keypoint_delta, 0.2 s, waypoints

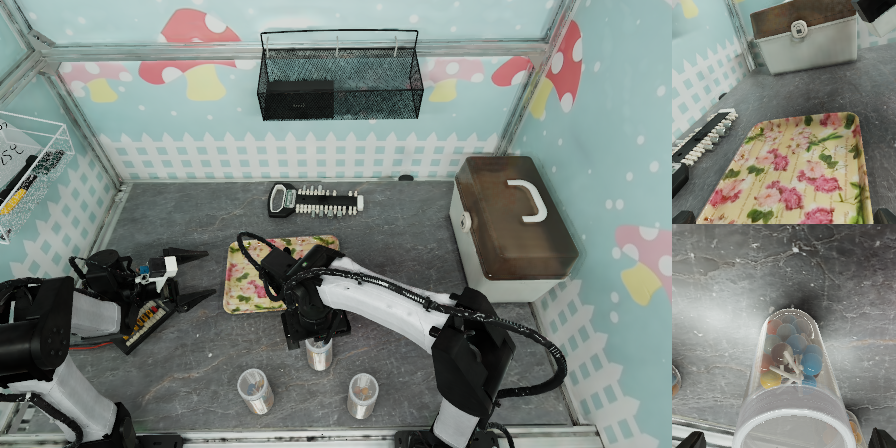R -31 737 307, -1 100 1, 96 1 28, 74. L -276 721 442, 94 5 33, 31 27 -91, 84. Camera 864, 1 78 63, 100 -1 0

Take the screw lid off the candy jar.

R502505500508501499499499496 L500500500499499504501501496
